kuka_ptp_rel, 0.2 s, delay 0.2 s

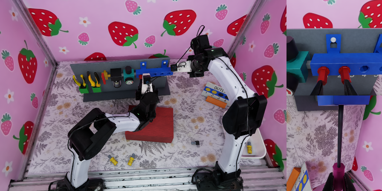R joints 11 114 111 -58 6 -84, 494 -235 201, 51 -1 -86, 86 4 51, 15. L joints -49 116 65 47 -52 -3, 438 1 190, 100 5 -7, 5 -100 -1, 30. Camera -90 42 874, 55 -4 -84, -5 -100 1

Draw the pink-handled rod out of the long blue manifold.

R: PTP_REL {A1 -1.56, A2 -0.30, A3 -0.48, A4 0.18, A5 -0.81, A6 -1.48}
R: GRIP(10.0)
